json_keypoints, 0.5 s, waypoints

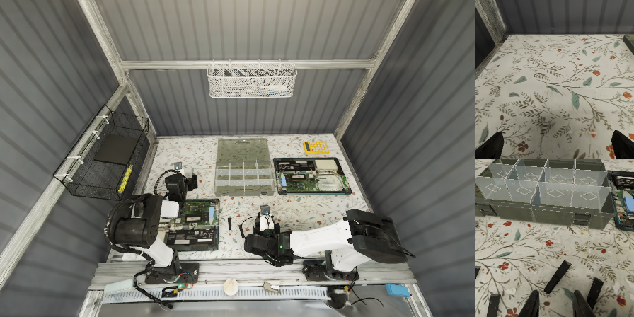R 181 -49 84, 86 12 -50, 14 -99 0, 29. L 404 315 87, 91 15 -39, 13 -99 -7, 94. Camera -133 43 876, 63 0 -78, -1 -100 -1
{"right": {"points": [78.2, -64.1, 143.6, 177.6, -25.2, 83.5, 184.5, -73.7, 83.5]}, "left": {"points": [295.4, 297.3, 133.7, 412.0, 259.0, 82.7, 396.6, 371.7, 90.4]}}

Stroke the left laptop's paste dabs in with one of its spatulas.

{"right": {"points": [46.1, -1.8, 121.9, 140.4, 41.9, 57.2, 150.4, -5.5, 57.9]}}
